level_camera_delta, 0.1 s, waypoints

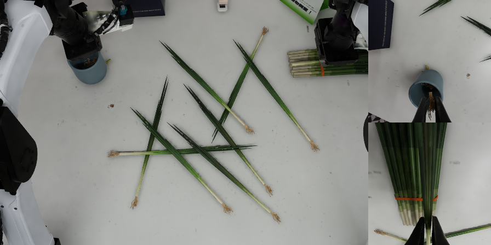R 271 816 453, -2 100 3, 8 3 -100, 6. L -232 738 460, 14 96 23, 29 18 -94, 12. Camera 876, -5 93 35, 100 6 0

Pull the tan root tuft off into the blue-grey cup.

R505524496495503498499 L463509499489513517498
